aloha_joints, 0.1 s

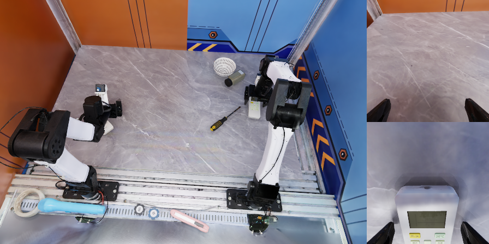R joints -6 133 106 -65 0 0, 440 -355 20, 0 0 -100, -12 -99 0, 81. L joints -2 90 20 44 -7 0, 375 314 62, 89 9 -44, 7 -100 -6, 92. Camera -162 -40 842, 50 2 -86, 6 -100 1
[-0.026, 1.577, 0.351, 0.768, -0.115, 0.007, 1.00, -0.105, 2.316, 1.857, -1.128, -0.004, 0.004, 0.87]

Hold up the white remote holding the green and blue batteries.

[-0.026, 1.577, 0.351, 0.768, -0.115, 0.007, 1.00, -0.103, 2.323, 1.861, -1.130, 0.002, 0.005, 0.87]
